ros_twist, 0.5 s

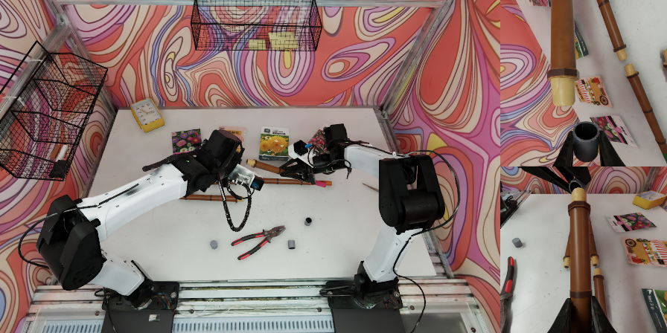R 335 -97 131, 0 93 -36, 100 0 1, 19. L 330 56 188, 66 -26 -70, -57 42 -70, 21. Camera -144 14 854, 57 -1 -82, -1 -100 1

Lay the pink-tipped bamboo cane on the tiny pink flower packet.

right_twist: {linear: {x: 0.002, y: 0.000, z: 0.002}, angular: {x: 0.00, y: -0.01, z: 0.00}}
right_gripper: {position: 0.000}
left_twist: {linear: {x: 0.000, y: 0.000, z: -0.001}, angular: {x: 0.00, y: 0.00, z: 0.00}}
left_gripper: {position: 0.000}
